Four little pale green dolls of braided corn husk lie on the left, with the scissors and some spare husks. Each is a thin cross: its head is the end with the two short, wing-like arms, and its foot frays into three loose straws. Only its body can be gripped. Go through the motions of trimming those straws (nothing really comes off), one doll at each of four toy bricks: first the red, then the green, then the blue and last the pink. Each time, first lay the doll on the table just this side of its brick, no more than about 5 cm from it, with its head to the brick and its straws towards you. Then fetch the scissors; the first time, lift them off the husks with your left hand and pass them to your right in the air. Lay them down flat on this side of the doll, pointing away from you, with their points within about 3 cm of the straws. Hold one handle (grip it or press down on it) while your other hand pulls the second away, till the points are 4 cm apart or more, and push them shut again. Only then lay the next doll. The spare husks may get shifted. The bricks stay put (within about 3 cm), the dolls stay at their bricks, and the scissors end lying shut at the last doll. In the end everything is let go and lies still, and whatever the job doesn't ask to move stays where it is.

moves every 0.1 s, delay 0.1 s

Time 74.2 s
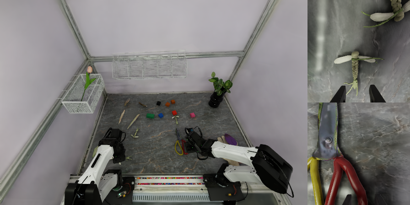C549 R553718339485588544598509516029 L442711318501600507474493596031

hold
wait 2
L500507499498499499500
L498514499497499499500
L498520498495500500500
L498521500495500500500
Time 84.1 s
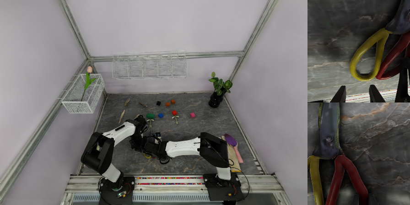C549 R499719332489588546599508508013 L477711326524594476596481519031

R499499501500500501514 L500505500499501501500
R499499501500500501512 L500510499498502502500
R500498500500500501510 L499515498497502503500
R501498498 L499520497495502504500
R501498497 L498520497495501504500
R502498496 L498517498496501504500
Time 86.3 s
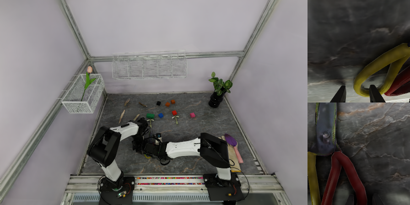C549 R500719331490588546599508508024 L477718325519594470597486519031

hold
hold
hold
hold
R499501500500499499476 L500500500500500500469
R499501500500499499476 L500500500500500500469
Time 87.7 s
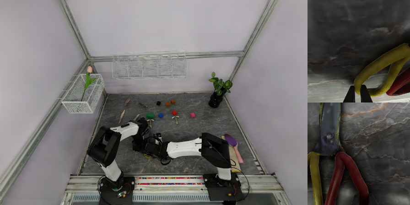C549 R500719331487588546599508512012 L477718325519594470597486518009

R513499514500471500490
R513498517500469500490
R510499519500468500490
R509499520501468500490
R506500517501473500490
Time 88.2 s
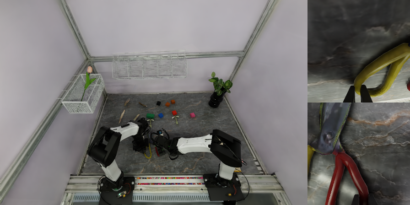C549 R506718336473588538590508544012 L477718325520593471597485518009

R504500513501478500490 L499499498
R502500508501485500490 L499499498
R500500505501491501490 L499499498
R500501502501494501490 L499499498
R499501501501496501490 L500499498
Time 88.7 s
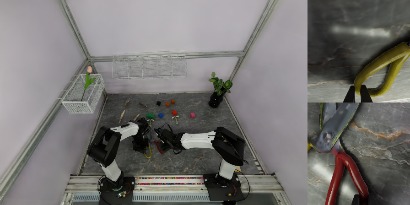C549 R508718340467589532579508560012 L477718325520594471597485518009

R499500501501497501490
R500500501501497501490
hold
hold
hold
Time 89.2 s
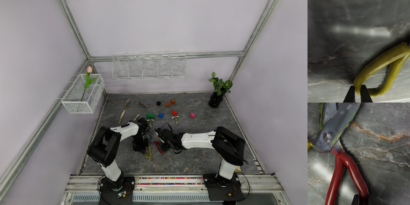C549 R507719341465588531577508563012 L477718325519594470597486518009

hold
hold
R499499498500503500490
R499498496500506500490
R497497493500512500490
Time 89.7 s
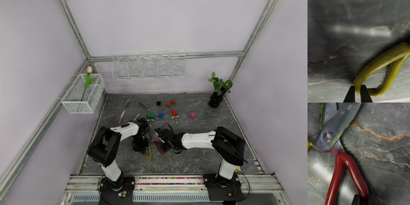C549 R507719341465588531577508563012 L477718325519594470597486518009

R496495491500518500490
R494495489500522500490
R492494489500524500490
R489495490500526500490 L500500504
R486496492501528501490 L499501505
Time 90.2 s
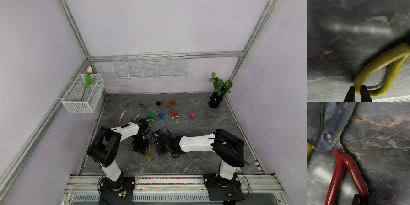C549 R506718336472589536587507549012 L478718324520593468597485517009

R485497492501528502490 L499502505
R485498493501528502490 L499502505
R485498493501528502490 L499502505
R484498494501528502490 L499502505
R487497496501524502490 L500502504
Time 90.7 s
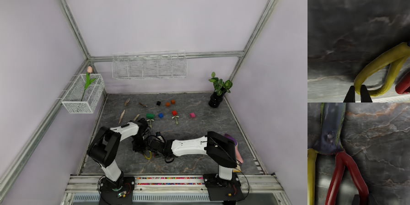C549 R502718332484589542597506523012 L477717324520593468597485518009

R490497497502520502490 L500501503
R494499499502515502490 L500501502
R496500501502512502490
R497500502502509502519 L500501502501500500524
R496499502502508502519 L500501501501500500524
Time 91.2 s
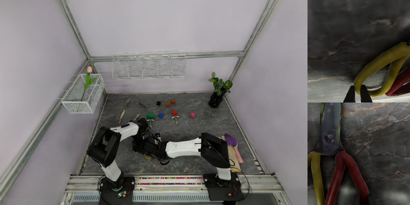C549 R499718330490589544599507510013 L477718324519593469597486518011

R496499502502507502515 L501500500500500500518
R497500502502505501500 L501498495
R497500502502504500500 L502498494497500498500
R498501501502503499500 L502498494497500498500
R502504502502499499500 L502498494497500498500
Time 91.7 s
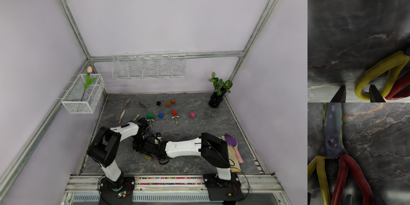C549 R498717331489588546599510504029 L477719326518595473598486517031

R507507502501495498500 L502498495497500499500
R508507502500495498500 L501498496
R507505502500495498500 L501499498
R502500502500496500500
R502500501500497500500
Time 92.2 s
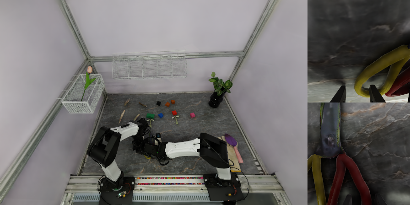C549 R498718331490588546599508506029 L477718325519594470597486518031

R503500501
R504500501
R504499501
R502498501
R501497501
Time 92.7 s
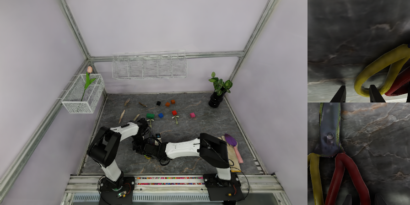C549 R499719331490588546599507509029 L477718325519593470597486518031

R500497500
R499497499
R498498499
hold
hold
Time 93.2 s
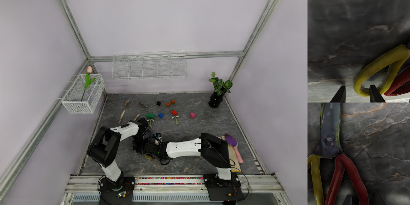C549 R499718331489588546599508509029 L477718325519594470597486518031

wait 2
L501485501504500497500
L502469502507500495500
L502464503508500494500
L503464503508500494500
L490476499507504495500
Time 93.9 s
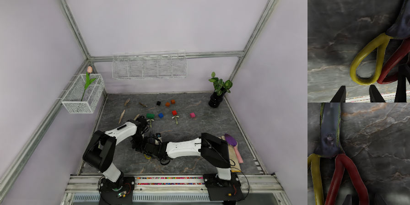C549 R499718331489588546599508509029 L478711326522594476597481517031

L477484495507509496500
L452485492515519496500
L434485487521528497500
L419489485526537501500
L414494486528545505500
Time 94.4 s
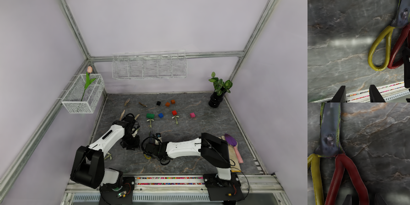C549 R499718331489588546599508509029 L463703326527596490596473503031

L413503485527551510500
L413509484526555514500
L414517485523556518500
L413523486523557521500
L427524490519551520500
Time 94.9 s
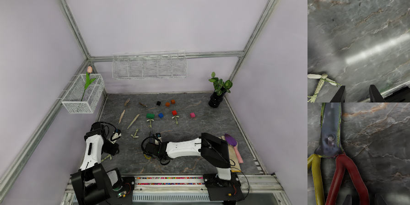C549 R499718331489588546599508509029 L431703322519598508591485460031

L441524495516545519500
L463517500511535515500
L483509505508525510500
L493503506506515507500
L497503503503509504500
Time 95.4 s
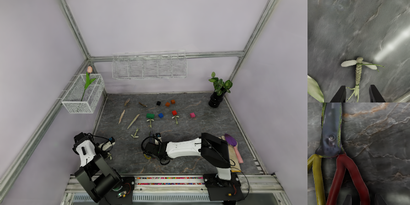C549 R499718331488588546599508509029 L414709319510598516570505429031

L499503502502505502500
L500503501502503502500
L500503500
hold
hold
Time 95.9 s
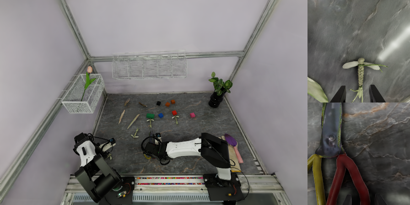C549 R499718331488588546599508509029 L413711320509598517565507425031

L499498501
hold
hold
hold
hold
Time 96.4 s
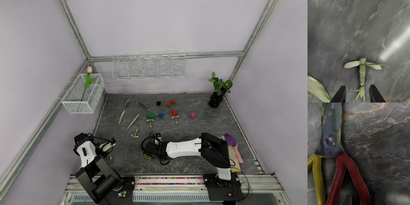C549 R499718331488588546599508509029 L413710320508598519565509424031

L501507499498500498500
L501515499497500497500
L501522498495500496500
L501524498495500496500
L499519500496500498500
L498514501
L498510501498500500500
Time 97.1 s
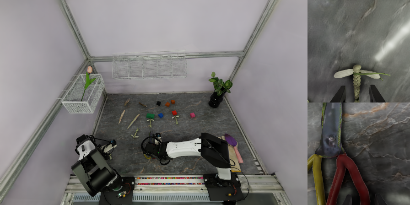C549 R499718331488588546599508509029 L414717319513598514565502424031

L498508500
L499506499
L500505498
L501504498
L501504498
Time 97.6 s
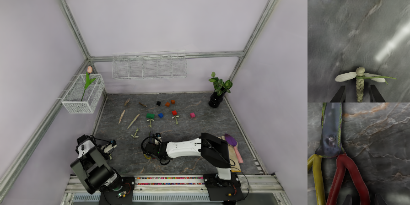C549 R499718331488588546599508509029 L413719320513598514565502424031

L501503498
L501503497
L501503497
L501502498
hold
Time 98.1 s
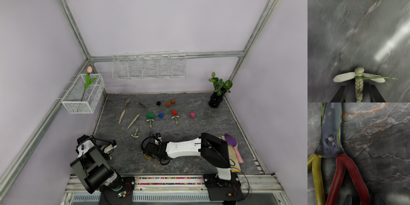C549 R499718331489588546599508509029 L413720319513598513565501424031

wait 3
L499489501502499501500
L499479502504499503500
L497474504505500504500
L497474505506500504500
L498483504503501502500
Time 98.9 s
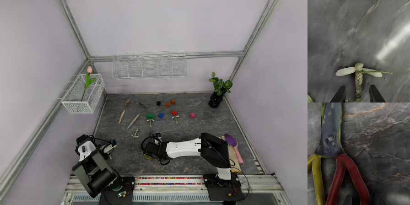C549 R499718331489588546599508509029 L413716319510598515565505424031

L501490502
L501498502500502499500
L499502503500502499500
L499507503499501498500
L499511502499501498500
